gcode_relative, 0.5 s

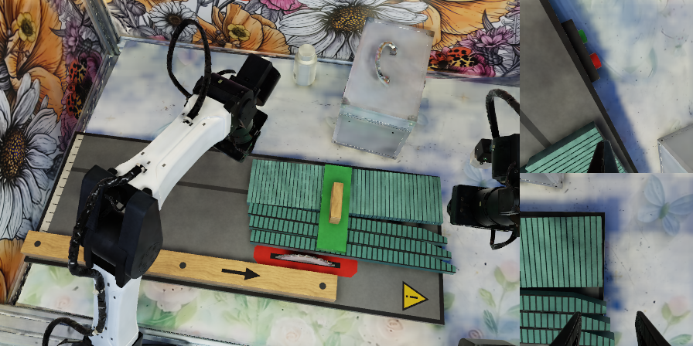R 271 -313 146, 34 -1 -94, -10 -99 -2, 47. L 417 101 128, 29 -1 -96, 83 -50 26, 0. Camera -37 37 896, 45 3 -89, 3 -100 -2

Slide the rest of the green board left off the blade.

T1 G91 G1 X9.7 Y72.0 Z1.8 A-0.1 B-0.9 C0.3 S47.7
T2 G91 G1 X43.3 Y50.2 Z-20.9 A-3.8 B4.3 C16.6 S0.0
